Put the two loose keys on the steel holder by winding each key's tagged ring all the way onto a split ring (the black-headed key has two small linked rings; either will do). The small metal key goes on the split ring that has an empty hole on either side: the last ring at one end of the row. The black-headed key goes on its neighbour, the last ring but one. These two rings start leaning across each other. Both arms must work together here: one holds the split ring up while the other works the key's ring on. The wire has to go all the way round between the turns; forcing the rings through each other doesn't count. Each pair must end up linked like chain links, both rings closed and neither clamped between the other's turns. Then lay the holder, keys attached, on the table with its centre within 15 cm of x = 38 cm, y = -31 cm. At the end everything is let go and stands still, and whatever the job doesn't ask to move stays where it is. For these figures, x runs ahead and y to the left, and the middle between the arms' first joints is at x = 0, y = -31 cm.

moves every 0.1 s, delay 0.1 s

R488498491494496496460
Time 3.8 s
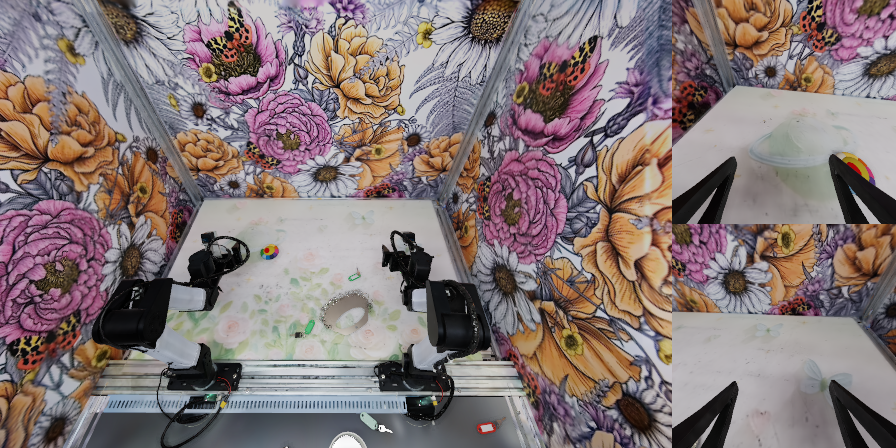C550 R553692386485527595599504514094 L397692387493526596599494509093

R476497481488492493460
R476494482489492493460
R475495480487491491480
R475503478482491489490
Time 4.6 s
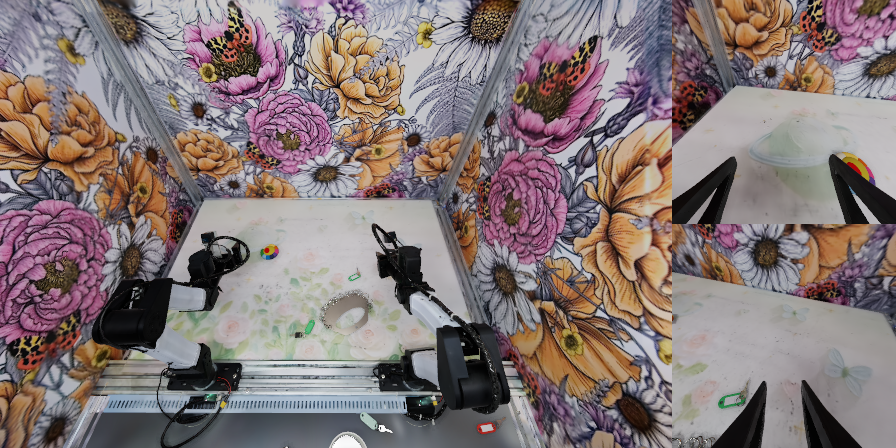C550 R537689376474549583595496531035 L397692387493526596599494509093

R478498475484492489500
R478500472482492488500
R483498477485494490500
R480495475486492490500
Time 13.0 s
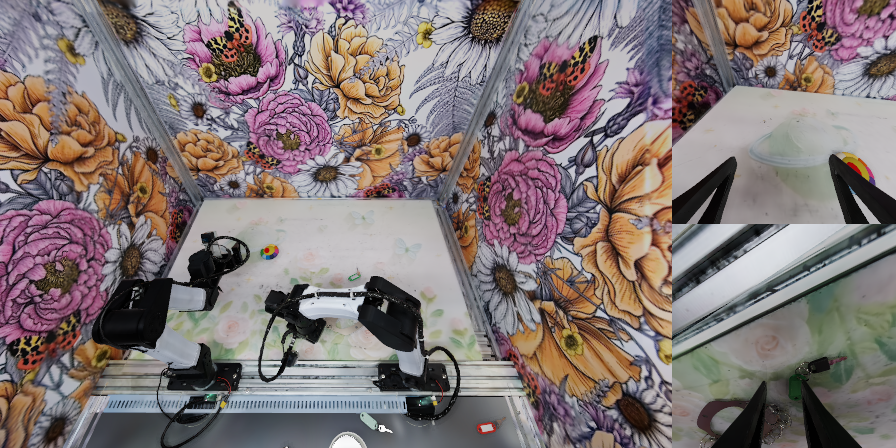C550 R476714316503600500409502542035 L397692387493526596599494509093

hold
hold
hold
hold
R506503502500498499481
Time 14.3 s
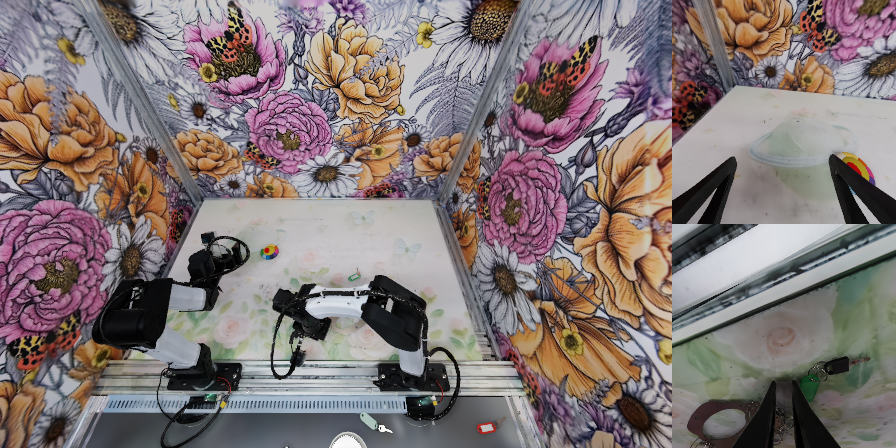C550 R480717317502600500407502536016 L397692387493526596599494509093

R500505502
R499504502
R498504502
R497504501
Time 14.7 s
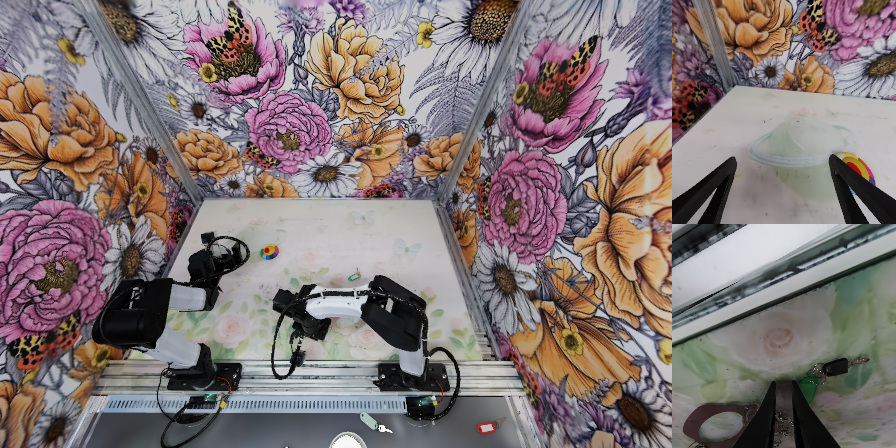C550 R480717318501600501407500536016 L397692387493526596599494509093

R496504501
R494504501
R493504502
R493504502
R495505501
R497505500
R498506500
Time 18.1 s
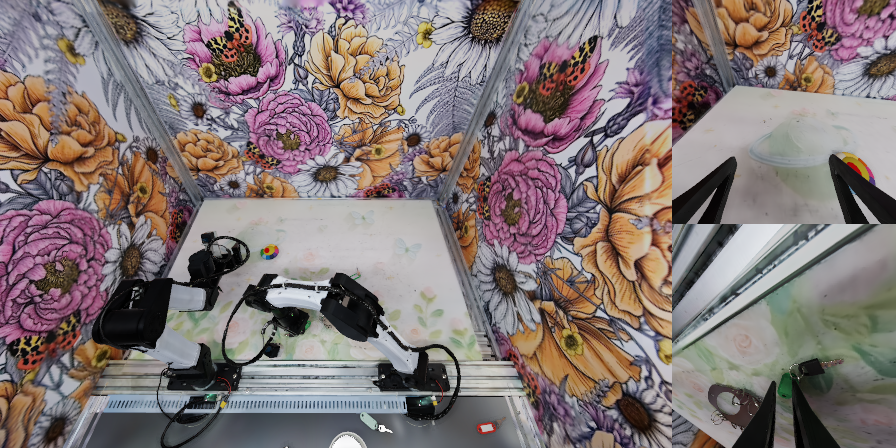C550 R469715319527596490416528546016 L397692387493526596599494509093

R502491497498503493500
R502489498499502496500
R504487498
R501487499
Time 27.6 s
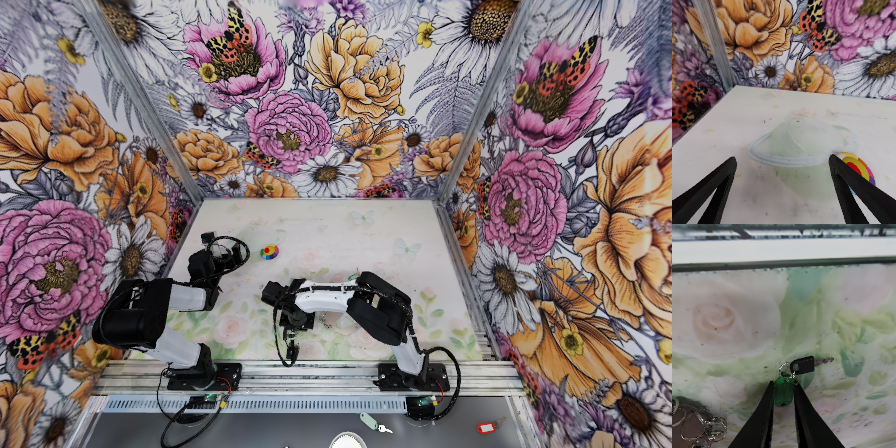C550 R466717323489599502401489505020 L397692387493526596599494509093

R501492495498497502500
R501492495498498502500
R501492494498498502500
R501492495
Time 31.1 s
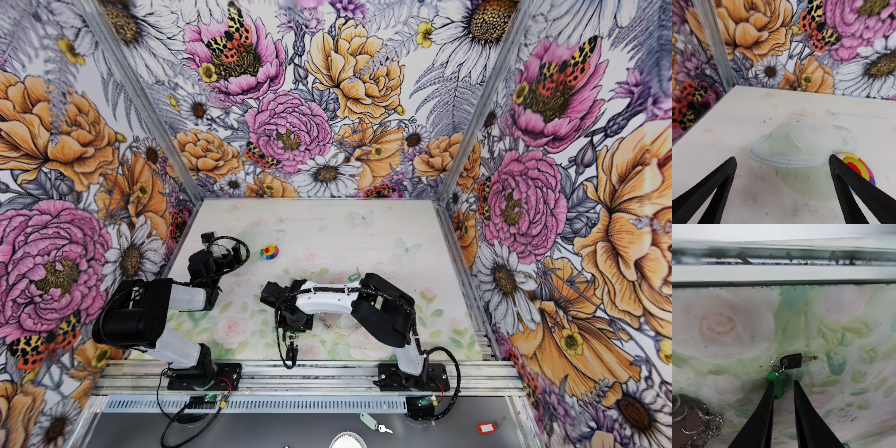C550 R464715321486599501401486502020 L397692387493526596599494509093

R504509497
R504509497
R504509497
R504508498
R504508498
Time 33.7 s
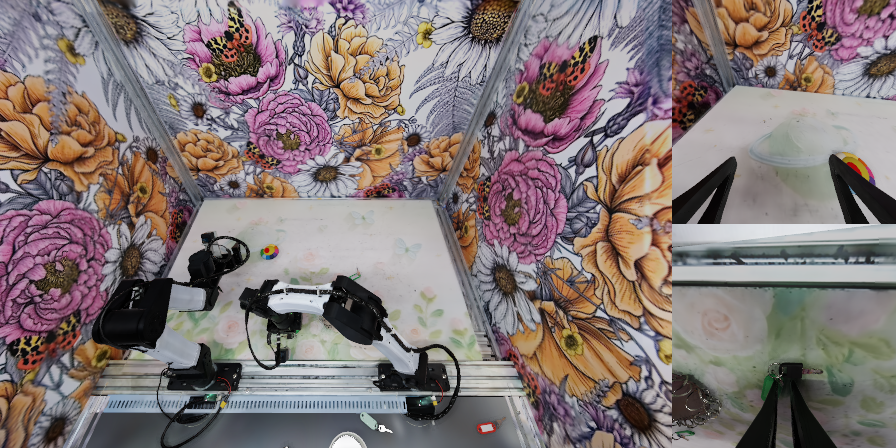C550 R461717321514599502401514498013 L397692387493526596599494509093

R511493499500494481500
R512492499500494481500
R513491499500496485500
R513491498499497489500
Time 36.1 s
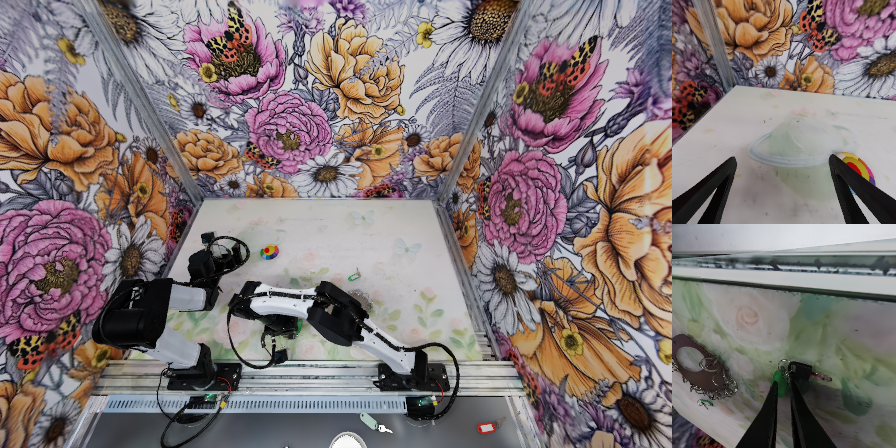C550 R464715320535594503407535491013 L397692387493526596599494509093

R499504499
R500505498
R500505499
R500505499
R501505499500501499487
R501504498500501499487
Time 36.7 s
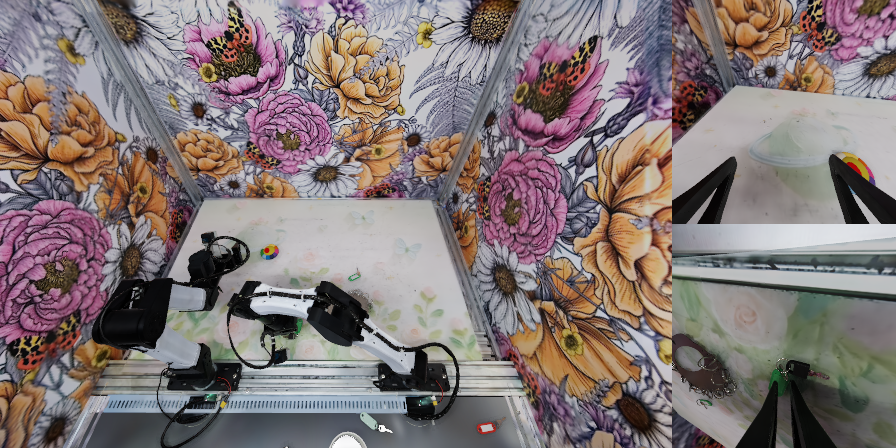C550 R463715320535594503407535491008 L397692387493526596599494509093

R501504499
R501504499
R501504499
R501504499
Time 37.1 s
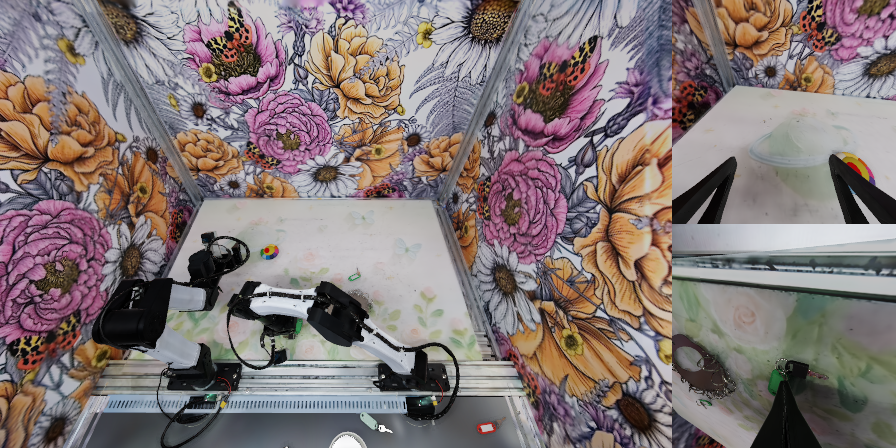C550 R463715320535594503407535491000 L397692387493526596599494509093

R502504499
R501503500
R501502500
hold
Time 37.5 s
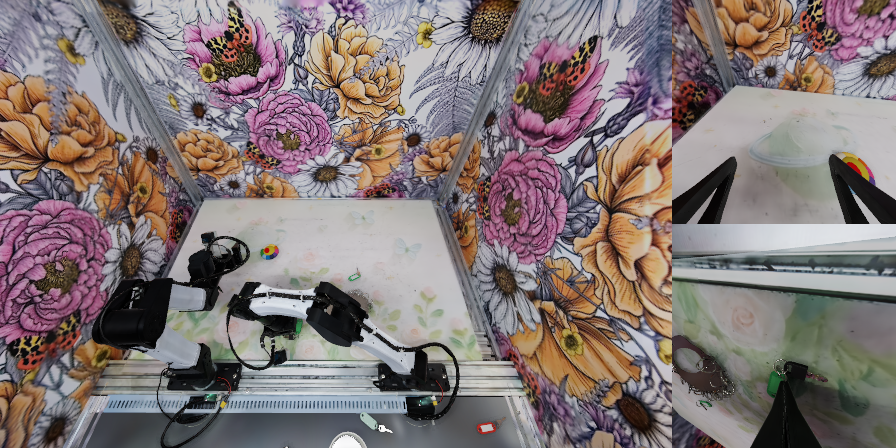C550 R463716320535594503407535492000 L397692387493526596599494509093

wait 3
R500497500
R500495500
R500493500
R500491500
R500491500500499501518
R500492500500499501518
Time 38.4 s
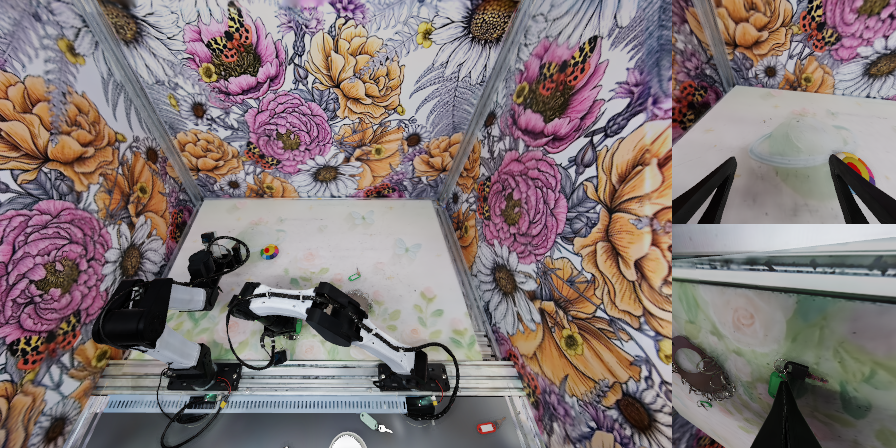C550 R463716320536593503407536492002 L397692387493526596599494509093

R500493500500500501514
R500493500
R500493500
R500493500
R500493500
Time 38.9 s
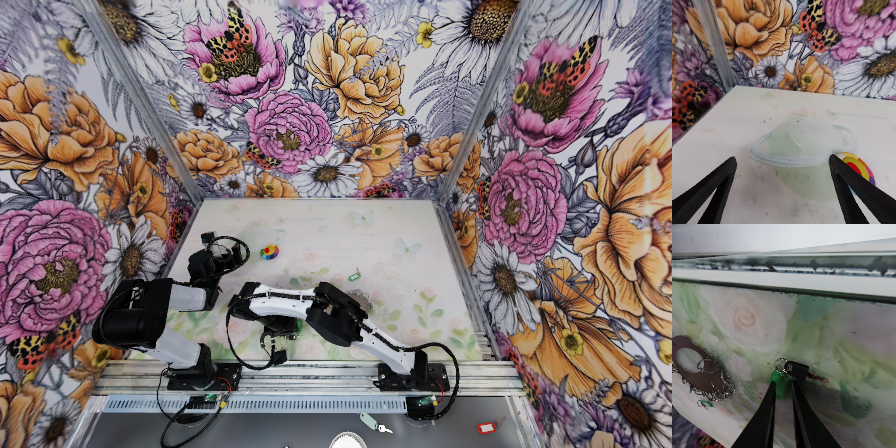C550 R464716320536593503407536492017 L397692387493526596599494509093

R499494500
R499494501
R498494501
R498495501
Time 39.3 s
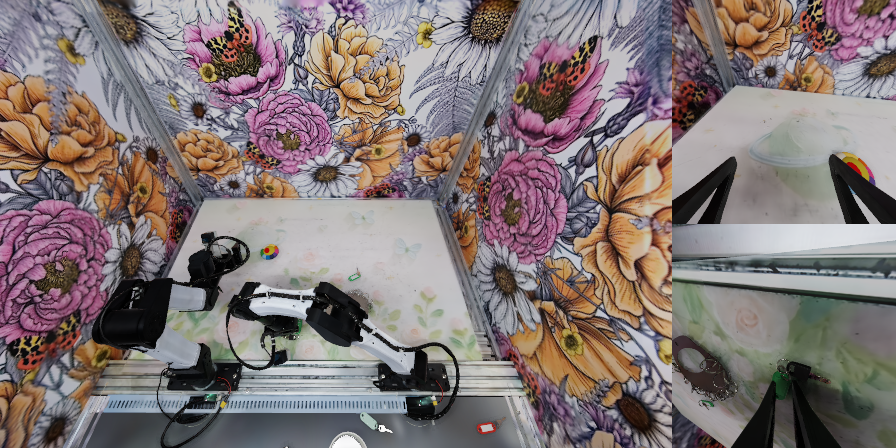C550 R464716320537593503407537492017 L397692387493526596599494509093

R498495501
R498497501
R499498500
hold
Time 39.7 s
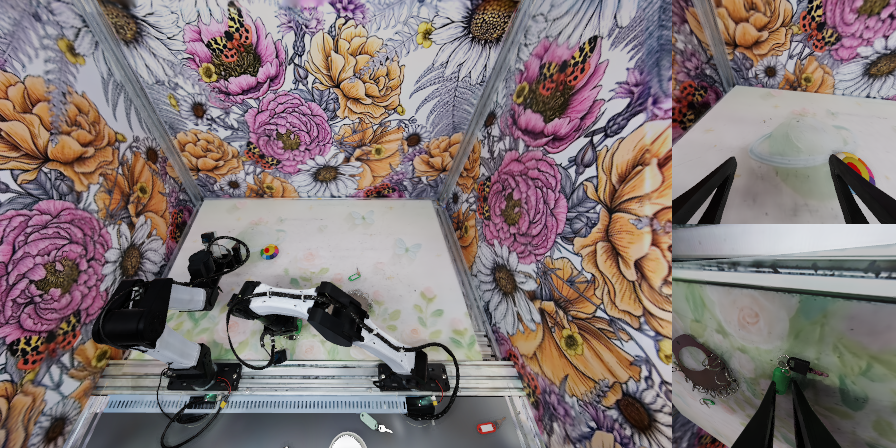C550 R463714320535594503407535492017 L397692387493526596599494509093

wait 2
R500500500500500504500
R501500500499500509500
R501501500499500513500
R497503499498499516500
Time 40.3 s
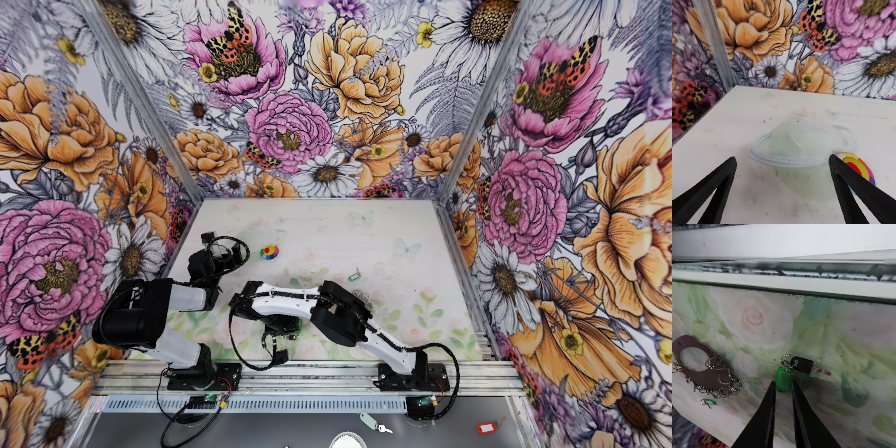C550 R465713319532595504406533492017 L397692387493526596599494509093

R492506502498499518500
R491508503498499518500
R490509503498499518500
R489508502497499519500
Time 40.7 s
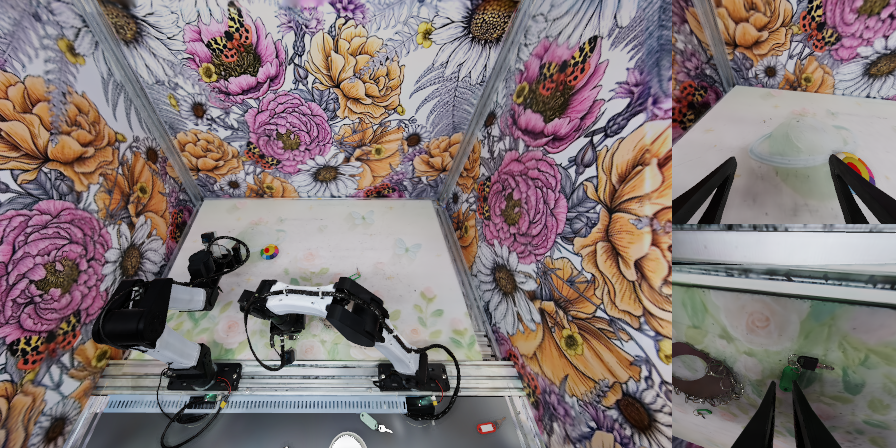C550 R467712319519598503402519492017 L397692387493526596599494509093

R489507502497499520500
R489506502497499520500
R488507501498499515500
R486508500499499511500
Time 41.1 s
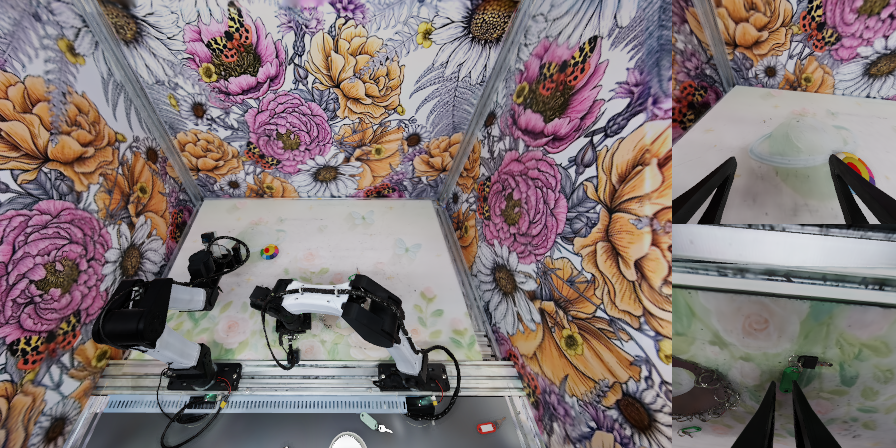C550 R467712319504600501400504492017 L397692387493526596599494509093

R487510500499499507500
R491512499498499505500
R494510498498499503500
R495510498498499502500
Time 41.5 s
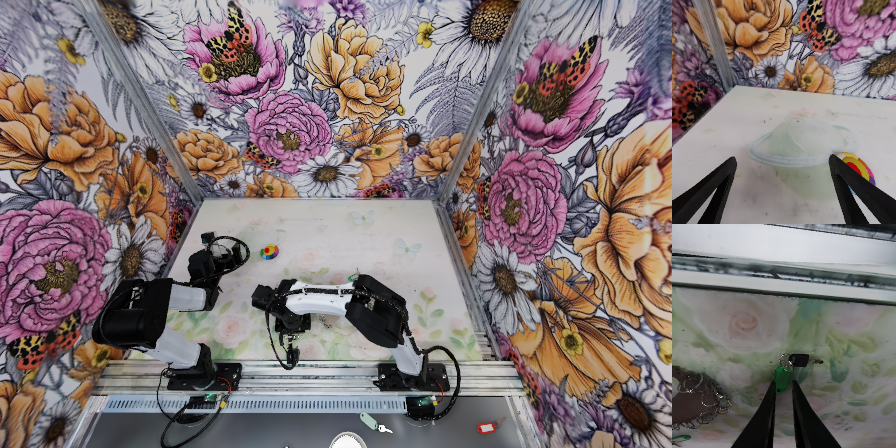C550 R465712319498600502400498492017 L397692387493526596599494509093

R496509498
R496509498
R496509498
R496509499
R497509499
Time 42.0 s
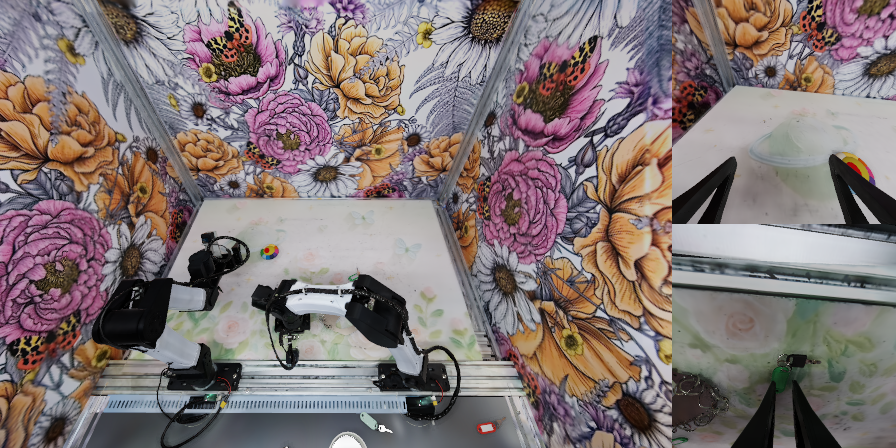C550 R465713319497600501400497491017 L397692387493526596599494509093

R499508499
R500507499
R501507500
R502506500
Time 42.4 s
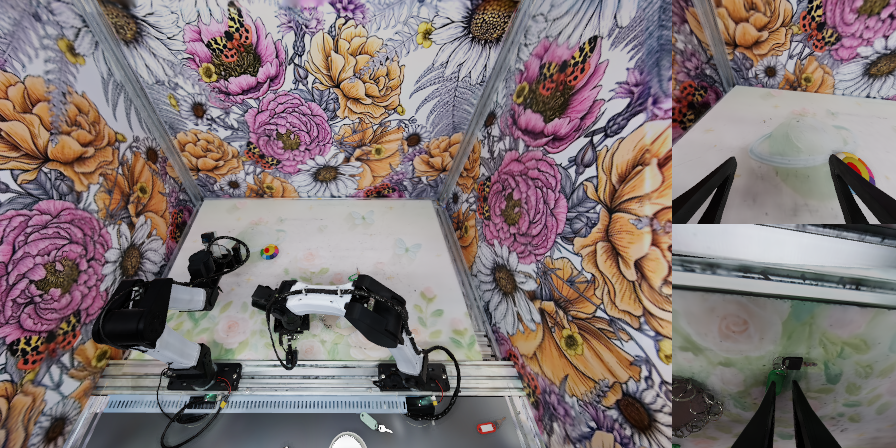C550 R464713319495600500401495491017 L397692387493526596599494509093

R502504500
R502501500
hold
hold
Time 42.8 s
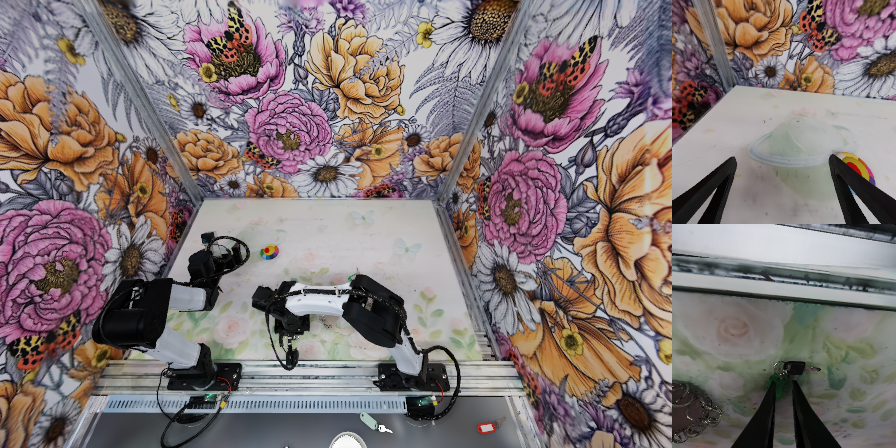C550 R464715319496600500401496491017 L397692387493526596599494509093

R501502500
R501504500
R501506500
R500507500
R499506500
R499505500
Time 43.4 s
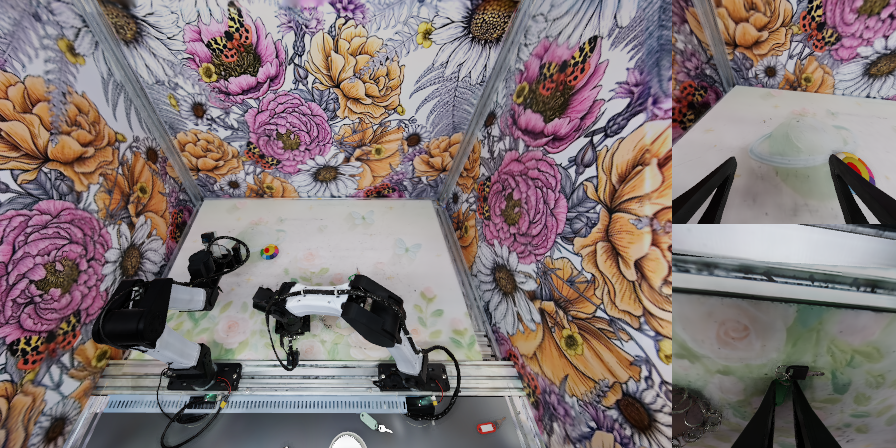C550 R464716318497600500400497491017 L397692387493526596599494509093

R499504500
R499504500
R499503500
R499503500
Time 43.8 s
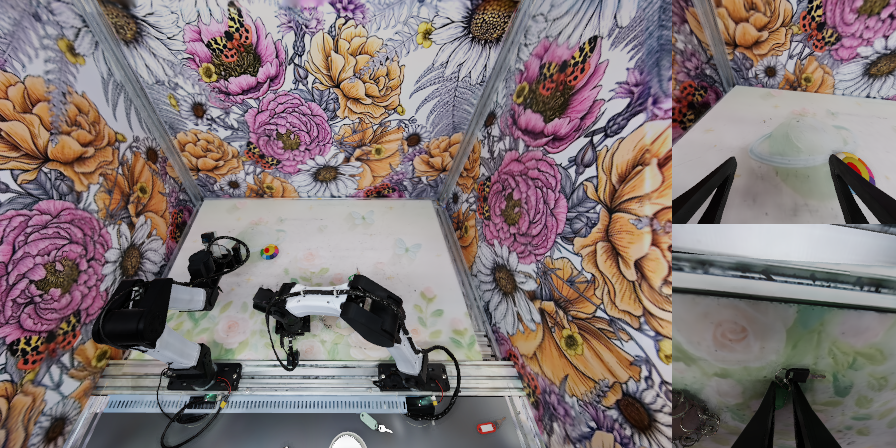C550 R464717318497600500401497490017 L397692387493526596599494509093

R500503500
R500503500
R500503500
R500503500
R500503500
R500503500
R500503500
R500503500
R500503500
R500503500
R501503500
R501503500
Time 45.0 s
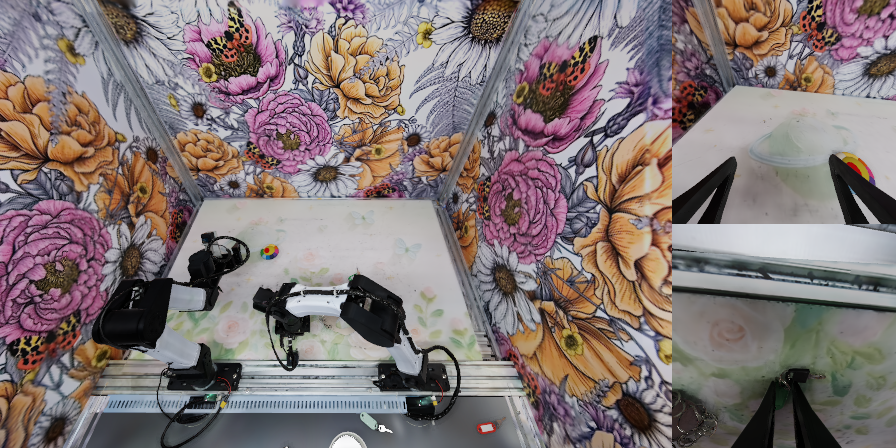C550 R464717319496600500401496490017 L397692387493526596599494509093

R501503500
R501503500
R501503500
R501503500
R501502499500500502500
R501502500500500504500
R501502500500500506500
R501502499499500507500
R501501499498500507500
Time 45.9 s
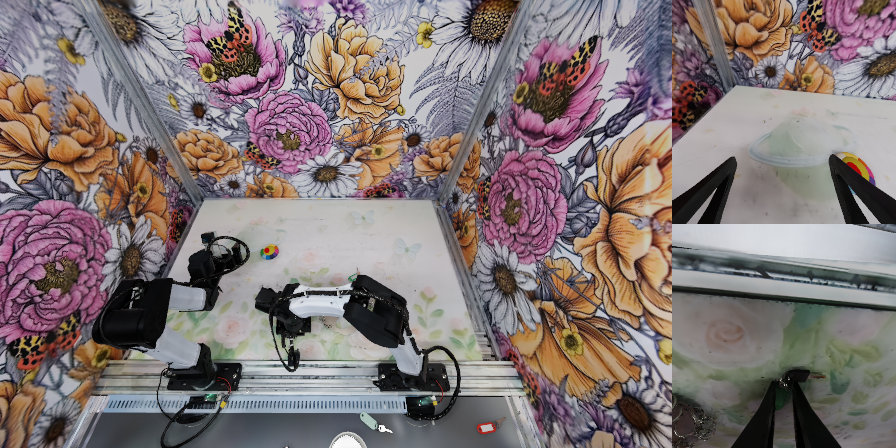C550 R464717319491600501401492491017 L397692387493526596599494509093

R501501499498500507500
R501501499498500507500
R501501499498499507500
R501501499498499505500
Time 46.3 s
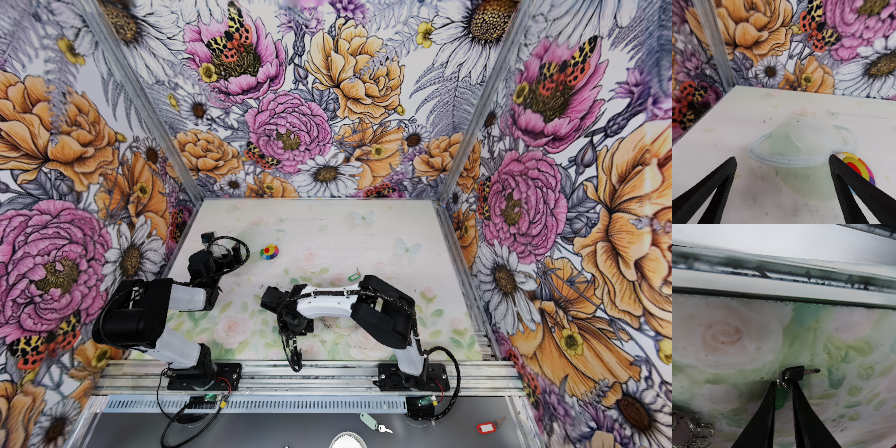C550 R464717319484599501402484491017 L397692387493526596599494509093

R501502499
R501502499
R502502499
R503502499
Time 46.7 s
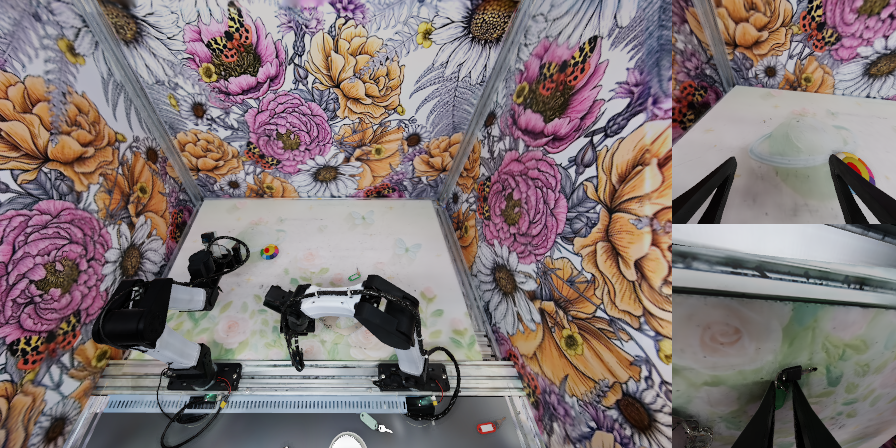C550 R464717319480598500402480491017 L397692387493526596599494509093

R503502499
R503502498
R503502499
R503502499
R503502498
R503502498
R503502499
R503502499
R504501499499500499482
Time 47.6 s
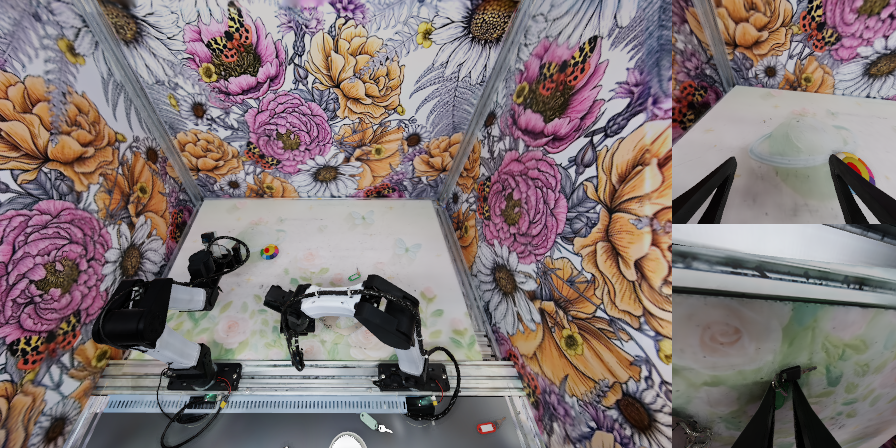C550 R464717319480598499402480491017 L397692387493526596599494509093

R504499499499500499482
R504499499499500499494
R506498498
R506498499
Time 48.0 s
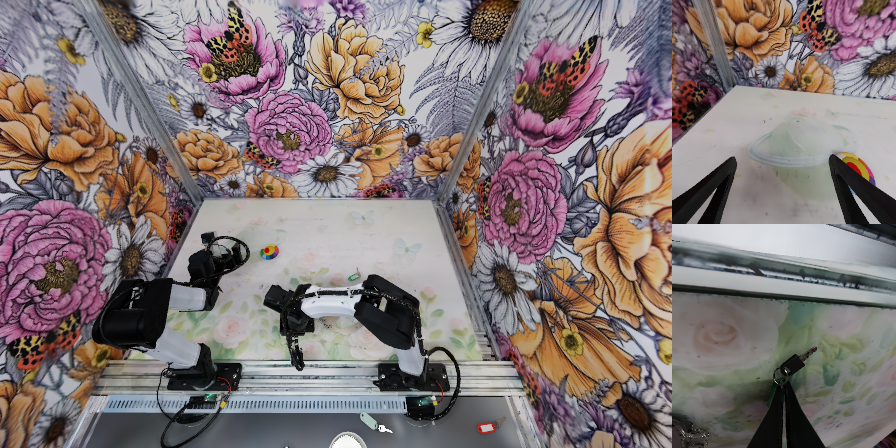C550 R463716319479598500403479491003 L397692387493526596599494509093

R506498499
R506498498
R506498498
R506498499
R506498499
R506498499
R505498499
R504498499
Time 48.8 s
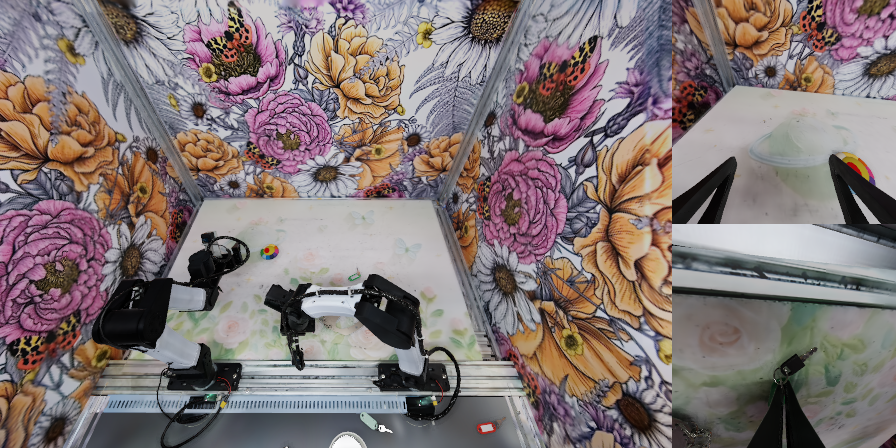C550 R464716319480598498403480491003 L397692387493526596599494509093

R501498500
R499498501
R498498502
R497498502
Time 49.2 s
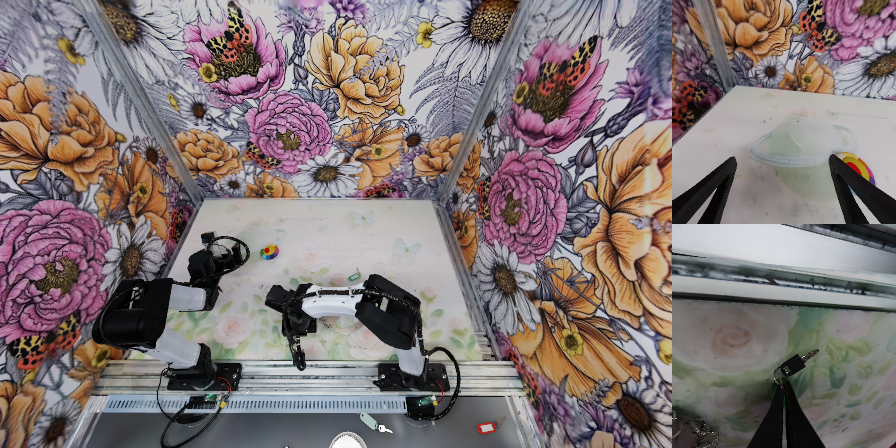C550 R465717318481598498402481491003 L397692387493526596599494509093

R497498502
R497498502
R497498502
R497498502
R497498502
R497496502
R497495501
R497495501
R497494501
R497495501499500498498
R497495501497502495498
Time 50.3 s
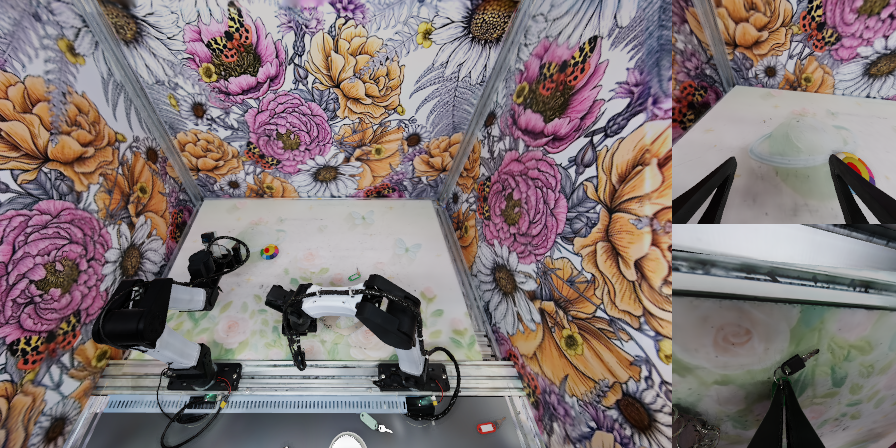C550 R466716318482598498402482491003 L397692387493526596599494509093

R495495502496503493498
R494500502495503491498
R499504501494504489498
R502505500493505488498
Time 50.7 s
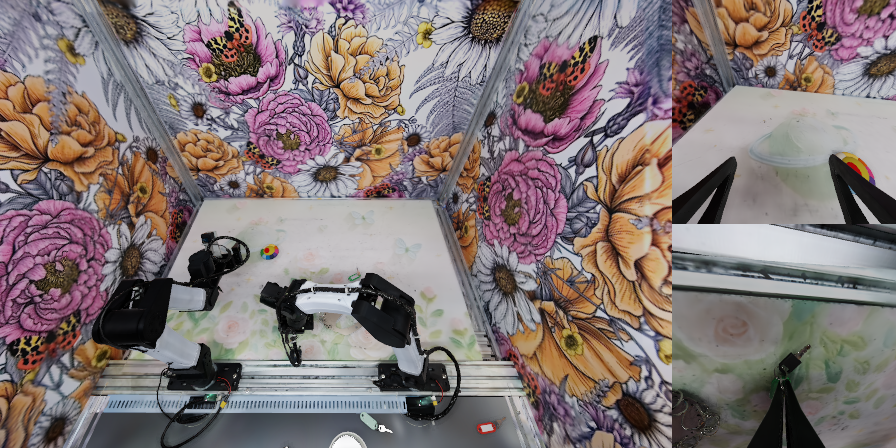C550 R464714319488599496401488492003 L397692387493526596599494509093

R503504500493506488498
R502504500493506488498
R502504499494505491498
R502504498495504494498
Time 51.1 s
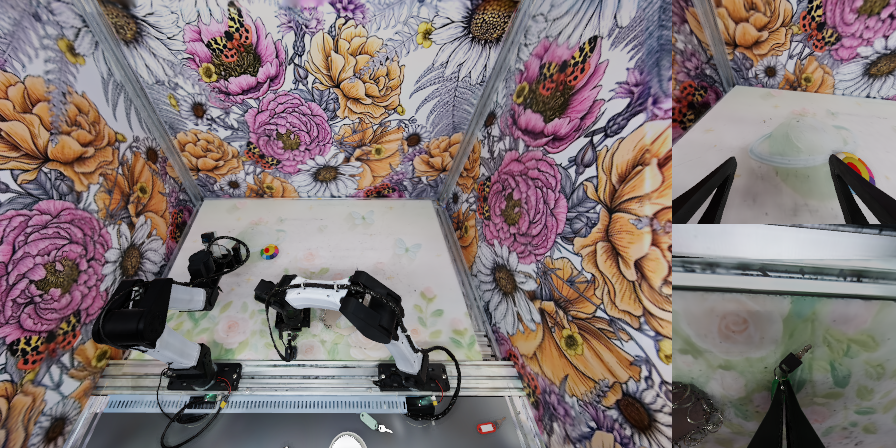C550 R464715320498600492400498496003 L397692387493526596599494509093

R502503497496503497498
R499502498497503498498
R497502499497502499498
R497502499497502499498
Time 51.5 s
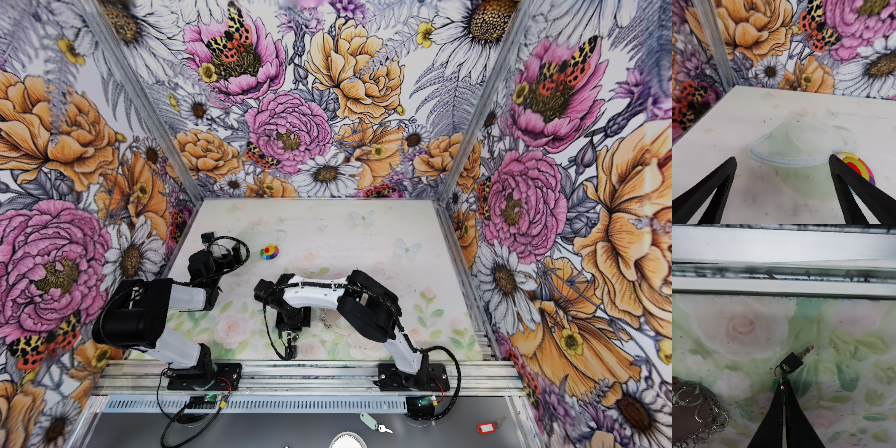C550 R466715320502600491400501497003 L397692387493526596599494509093

R497503499498502500498
R498502498
R498501498
R499501498
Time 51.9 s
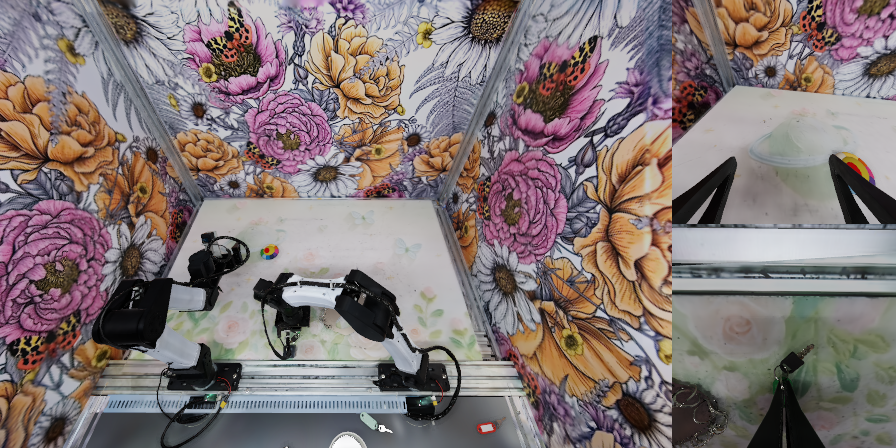C550 R465716320502599489400502499003 L397692387493526596599494509093

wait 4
R499501500
R499502500
R499503500
R499504500
R499504500
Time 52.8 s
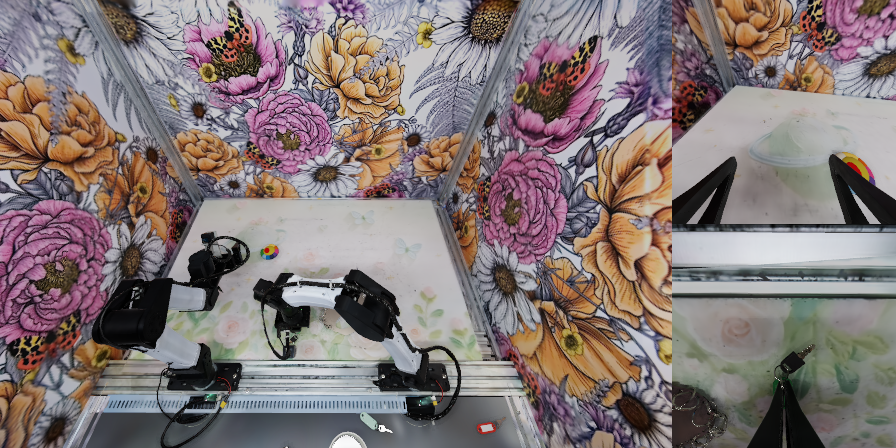C550 R465716319502599489400502499003 L397692387493526596599494509093

R500504500
R500503500500500500514
R501503500500500500505
R501503500
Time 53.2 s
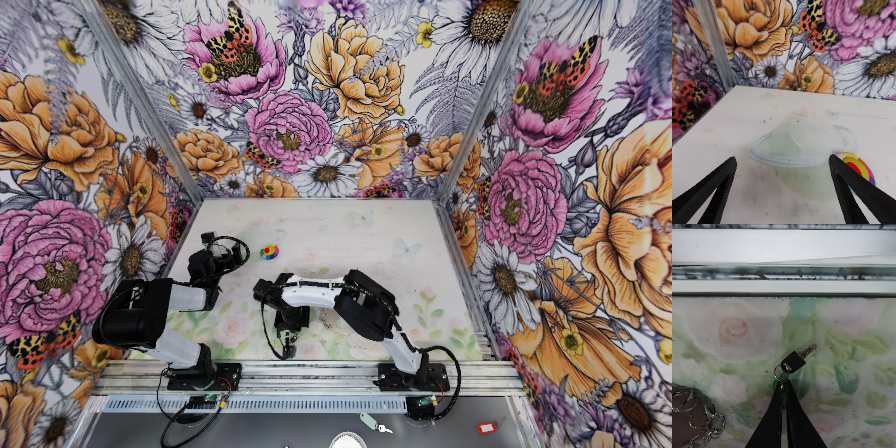C550 R465716320501599489400501499008 L397692387493526596599494509093

R501503499
R502503499
R502502499
R502501499
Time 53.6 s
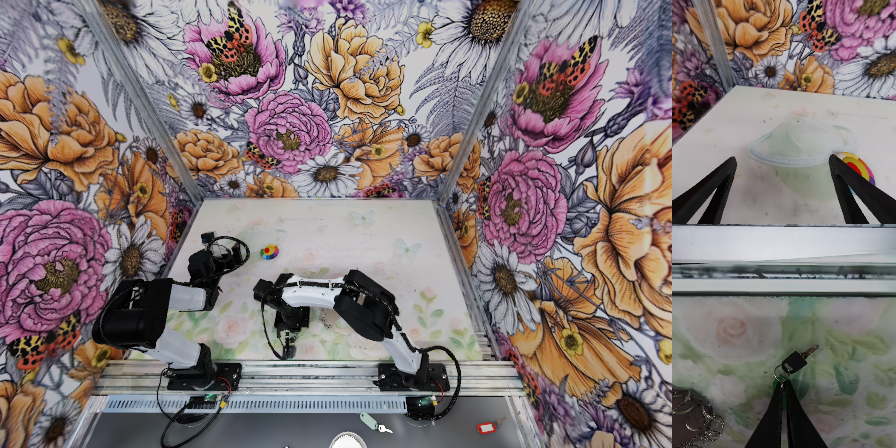C550 R465717320501599489400501499005 L397692387493526596599494509093

R501499499
R501497500
R501495499503500500500
R502493499506500500500
R502492498509500500500
R503490498512500500500
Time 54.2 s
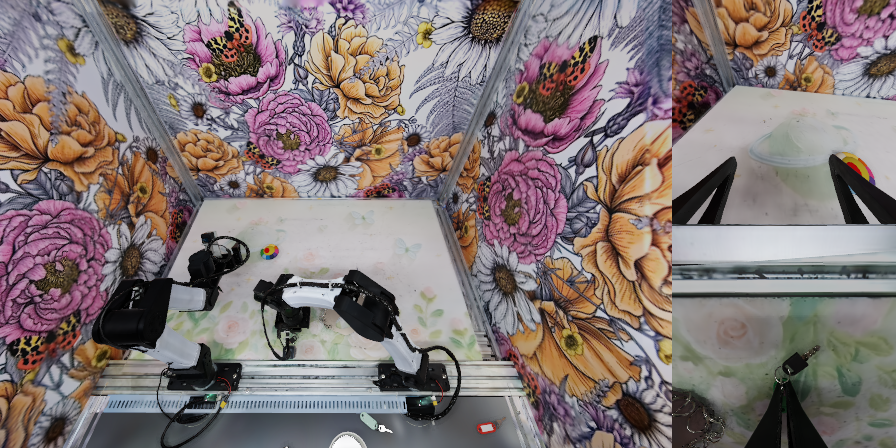C550 R465717319501599490400501500005 L397692387493526596599494509093

R502490497514500500500
R501489498514500501500
R500489500514500501500
R499489501514501502500
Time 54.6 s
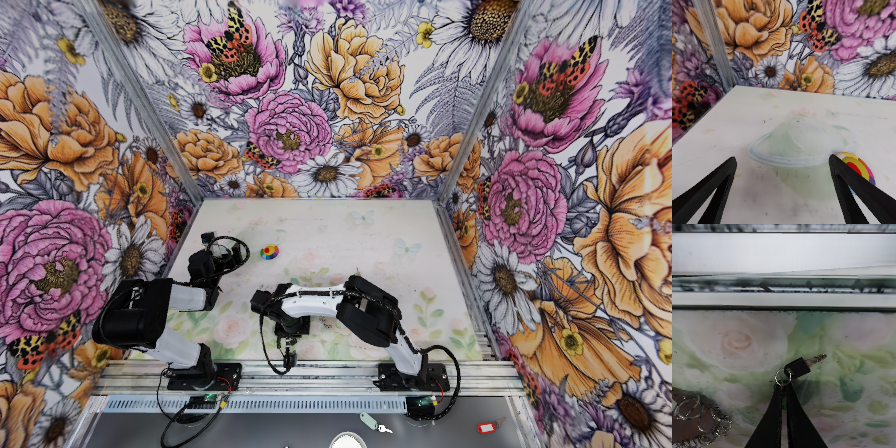C550 R466717317503600500400503499005 L397692387493526596599494509093

R499489503512501503500
R499489504508501503500
R498489505506501503500
R498489505504501503500
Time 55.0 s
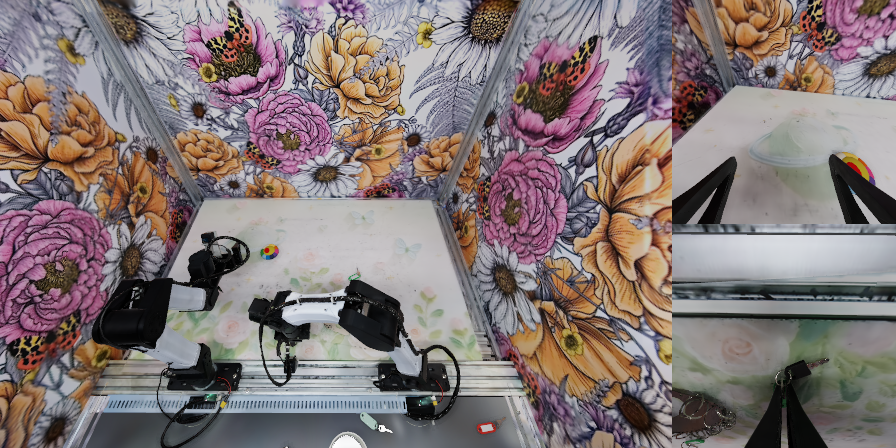C550 R466717316504600507400504499005 L397692387493526596599494509093

R498489505504500503500
R498489505504500503500
R497489504503500502500
R497491503503500502500
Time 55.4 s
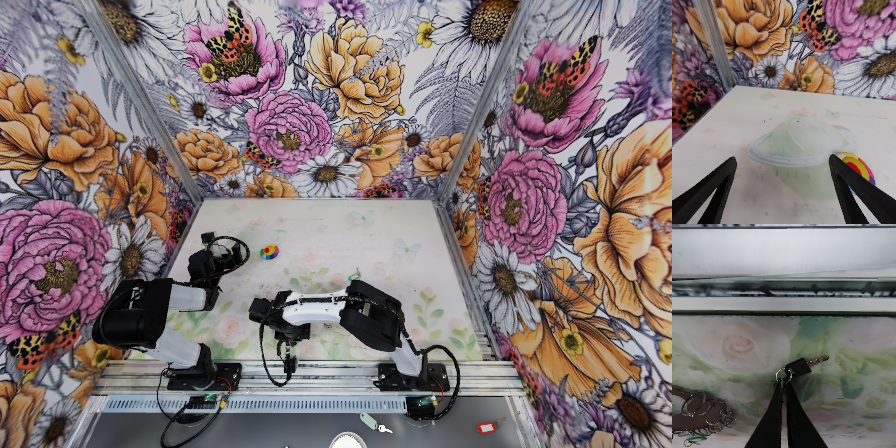C550 R466716317503600509400503500005 L397692387493526596599494509093

R497494502
R498496501
R498497500
R498498499
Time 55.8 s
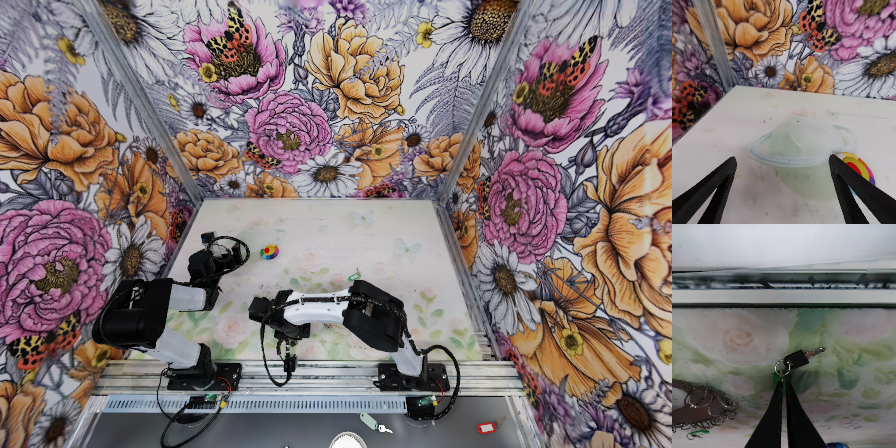C550 R466715317502599511400502500005 L397692387493526596599494509093

R498498499
R498498499
R498498500
hold
hold
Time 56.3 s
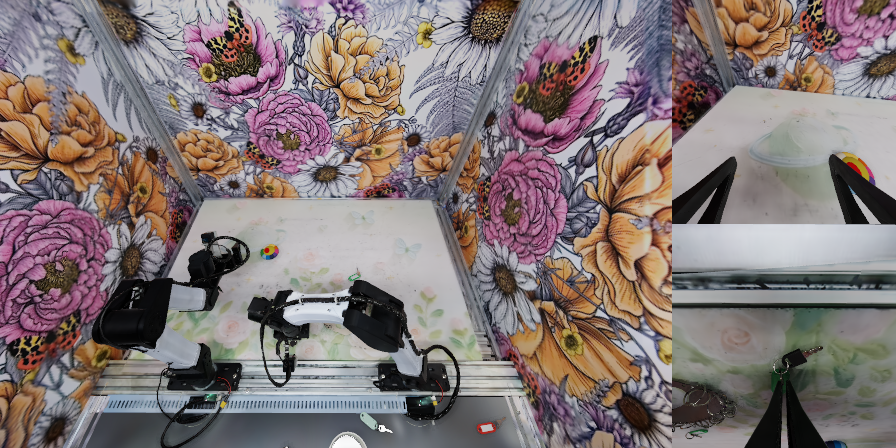C550 R465714317501599511400501500005 L397692387493526596599494509093

hold
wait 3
R501501499499500500505
R501501498500500500505
R502501496
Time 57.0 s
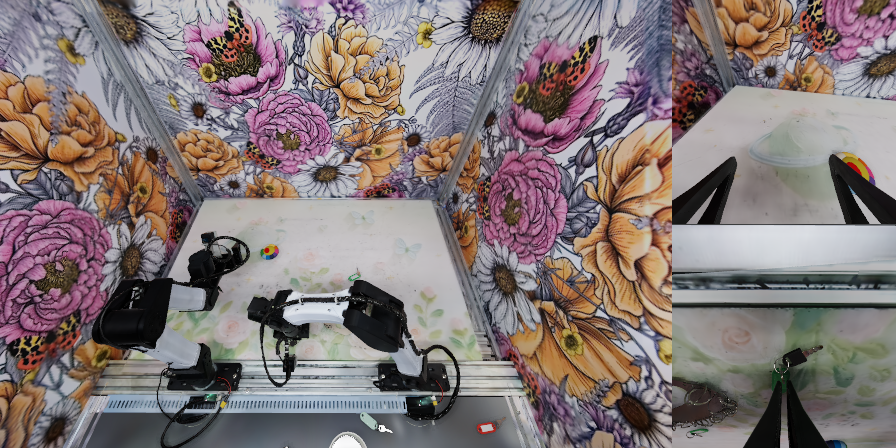C550 R465714317502599511400502500008 L397692387493526596599494509093

R502501495
R502502494
R503504495
R504505495
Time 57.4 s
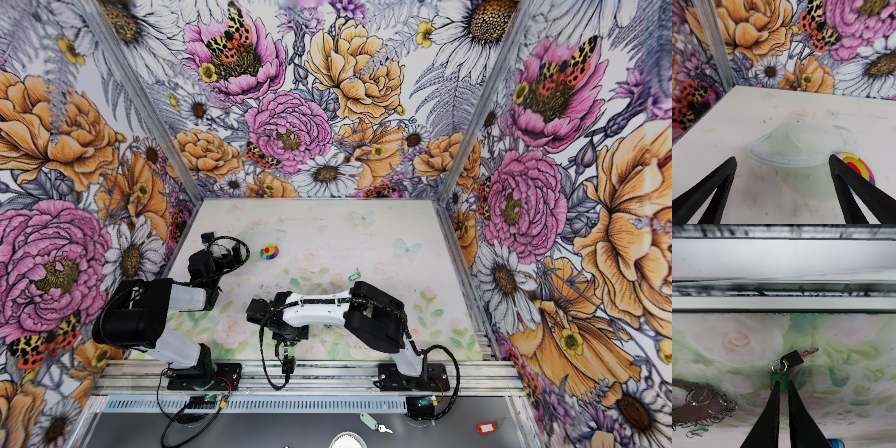C550 R465714316501599511400501500009 L397692387493526596599494509093

R504505496
R504505497
R504505498
R504505499
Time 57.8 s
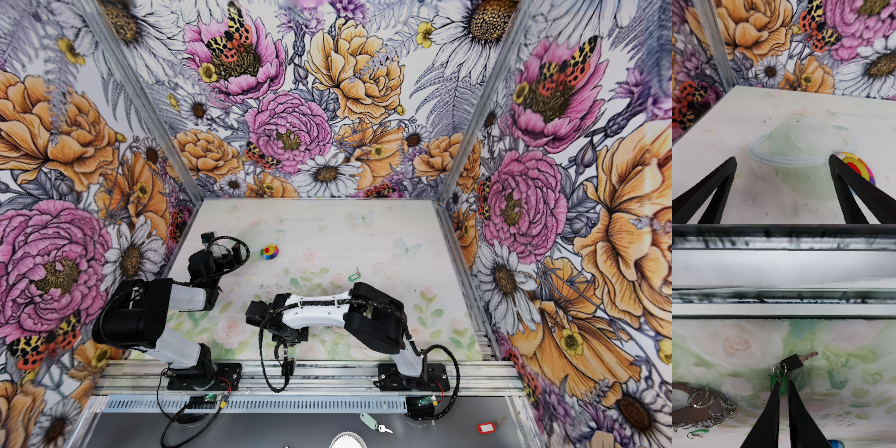C550 R465714315501599511400501500009 L397692387493526596599494509093

R504505499
R503504499
hold
hold
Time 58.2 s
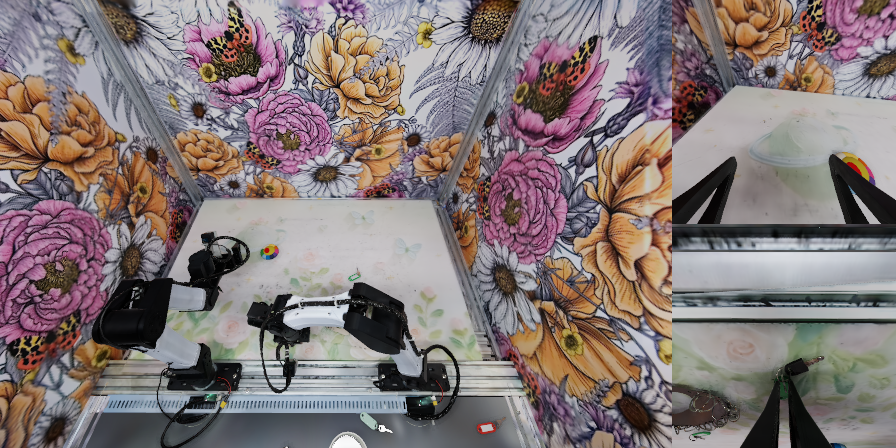C550 R466715315502599511400502500009 L397692387493526596599494509093

hold
hold
hold
hold
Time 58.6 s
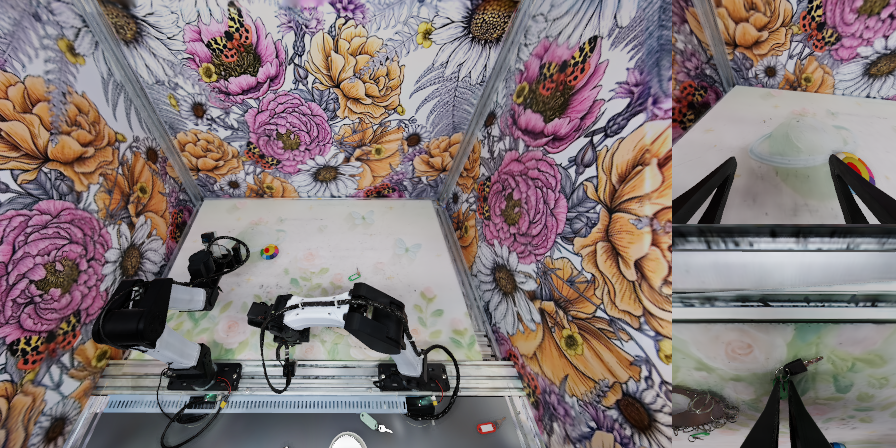C550 R466715315501599511400501500009 L397692387493526596599494509093

R500500500499500500490
R500500500499500500490
hold
hold
